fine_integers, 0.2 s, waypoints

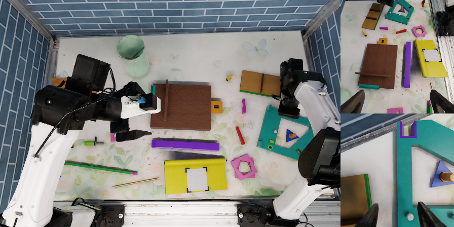R 382 -435 59, -11 -46 -88, -94 34 -6, 54. L 299 93 308, 3 -69 -73, -100 -2 -2, 92. Camera 154 18 868, 26 2 -97, -1 -100 -2
38201,-43518,5899,15608,-22557,4568,5411,29925,9323,30792,18009,-17768,7402,9220

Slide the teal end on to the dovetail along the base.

37534,-43710,5797,15438,-22351,4393,5376,29276,8860,31291,17586,-17630,7233,9220
